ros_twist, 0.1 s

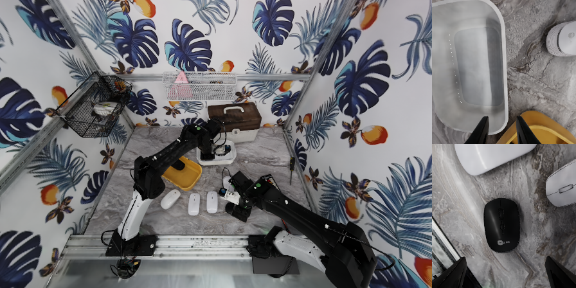R 148 -171 85, 9 13 -99, 92 -39 3, 87. L 395 -31 134, 20 -17 -97, -98 -1 -20, 33. Camera -56 -62 796, 63 0 -78, 0 -100 0

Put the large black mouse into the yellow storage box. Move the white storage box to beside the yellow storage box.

right_twist: {linear: {x: 0.000, y: 0.007, z: 0.006}, angular: {x: 0.02, y: -0.01, z: -0.03}}
right_gripper: {position: 0.089}
left_twist: {linear: {x: 0.004, y: -0.004, z: -0.022}, angular: {x: 0.00, y: -0.03, z: -0.08}}
left_gripper: {position: 0.034}
